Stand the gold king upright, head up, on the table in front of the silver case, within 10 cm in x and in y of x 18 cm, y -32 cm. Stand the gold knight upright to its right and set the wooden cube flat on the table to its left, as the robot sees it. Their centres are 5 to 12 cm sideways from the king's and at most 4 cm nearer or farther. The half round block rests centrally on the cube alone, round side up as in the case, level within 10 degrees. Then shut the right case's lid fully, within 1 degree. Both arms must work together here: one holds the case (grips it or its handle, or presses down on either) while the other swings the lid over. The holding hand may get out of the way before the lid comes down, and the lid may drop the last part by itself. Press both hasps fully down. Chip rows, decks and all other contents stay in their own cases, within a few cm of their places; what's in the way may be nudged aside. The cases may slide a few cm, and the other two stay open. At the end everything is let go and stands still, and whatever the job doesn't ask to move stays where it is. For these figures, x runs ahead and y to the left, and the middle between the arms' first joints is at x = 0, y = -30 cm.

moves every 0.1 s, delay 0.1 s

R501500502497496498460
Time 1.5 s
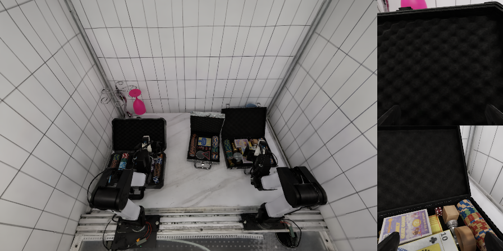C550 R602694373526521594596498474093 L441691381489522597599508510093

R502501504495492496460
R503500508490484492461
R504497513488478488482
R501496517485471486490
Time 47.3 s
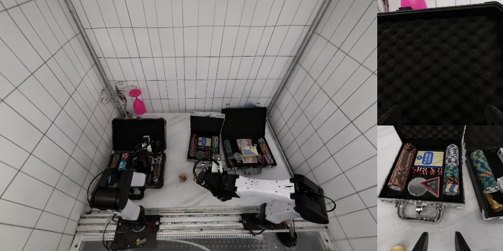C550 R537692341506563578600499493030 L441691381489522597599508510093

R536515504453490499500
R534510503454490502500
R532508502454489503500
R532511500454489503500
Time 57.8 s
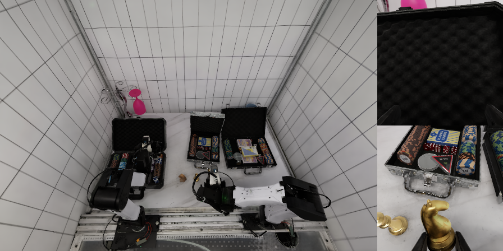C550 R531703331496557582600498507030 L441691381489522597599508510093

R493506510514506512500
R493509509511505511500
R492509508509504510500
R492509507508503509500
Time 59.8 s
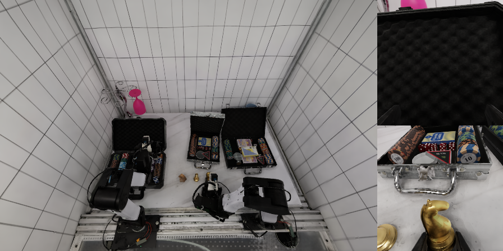C550 R530717333497541591600509500030 L441691381489522597599508510093

R499502499
R499502499
R499502499
R499502499
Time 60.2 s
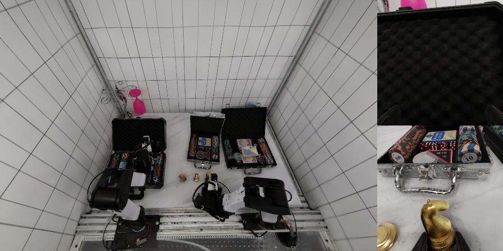C550 R529717333496541591600509500030 L441691381489522597599508510093

R499502499
R499502499
R499502499499500500524
R499502499499500500524
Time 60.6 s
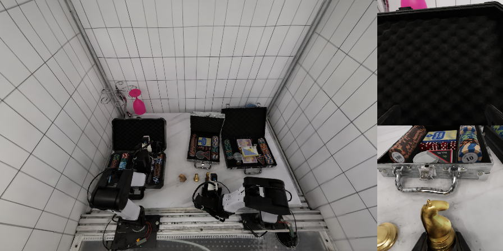C550 R529717333496542591600508501034 L441691381489522597599508510093

R502501501500501500515
R507502501
R507502501
R507502500
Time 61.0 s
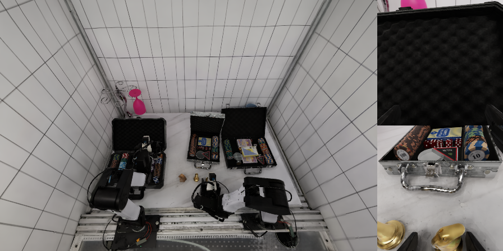C550 R527717333494543590600509502053 L441691381489522597599508510093

R507502500
R507502500
R507496491
R508491481
R509478474
R508465474503504501500
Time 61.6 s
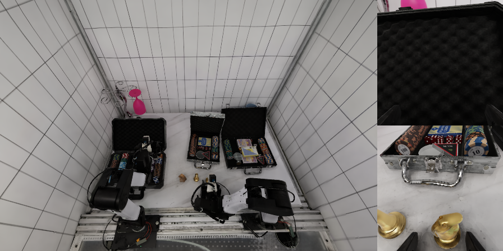C550 R528717329493546588600507504053 L441691381489522597599508510093

R509441487505506504500 L511497495498500499460
R509418500509508505500 L522494490496501498460
R521414522510511511495 L543487479492501495460
R532422537510513514495 L557483471488501493470
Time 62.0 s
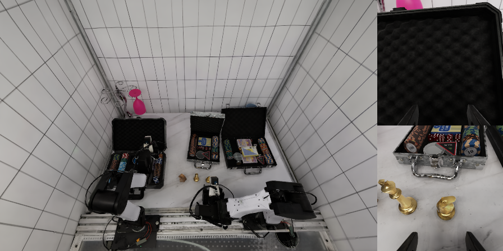C550 R529708321493553584600507505053 L444691380490523597599508508053

R549440555509517517492 L564487466483499492479
R556453564508519518492 L562496463479496493494
R555459568507519521492 L558512460475494495500
R549457569507517525492 L555521457474493496500
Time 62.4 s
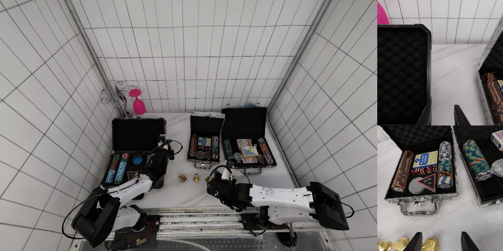C550 R544691336498555583596525486042 L474679370505531595600496496024

R545454570508516527492 L552522457475493497500
R544453570508516527492 L553520457477493498500
R543451571508516527492 L554517458478493497500
R541443574510516529494 L555513459479493497500
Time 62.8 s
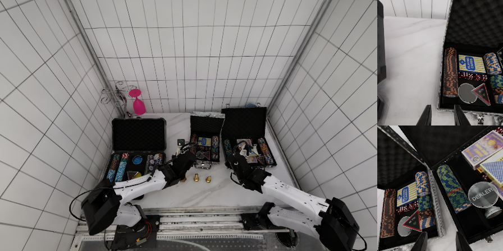C550 R560688353501560580584543467032 L496681359510548587599489494024

R543441576511516529500 L554512460480493497500
R546443576510517528500 L555511461481494497500
R549445575509518527500 L556515462483495498500
R552446574508520526500 L560518464484496499500
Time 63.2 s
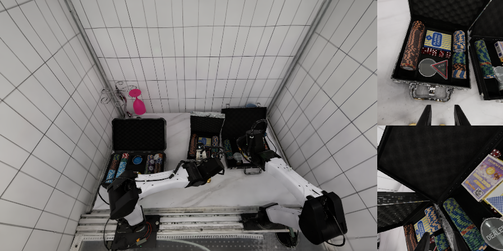C550 R575679374497563577562562451026 L521681348516562577598480496024

R555449571507521525500 L562525470487496501500
R558453570505522524500 L564529474489497502500
R558458569504522523500 L561533481493496504500
R559462568502522522500 L559535485495497505500
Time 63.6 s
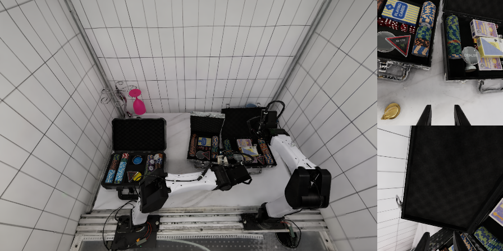C550 R589668396491563577532575442026 L548685339520570569596473499024

R545478562503518515500 L543539495497497506500
R534493556503515509500 L526543503498497507500
R521503541503512502500 L505540509499497508500
R517502533504511498500 L497533512499498506500
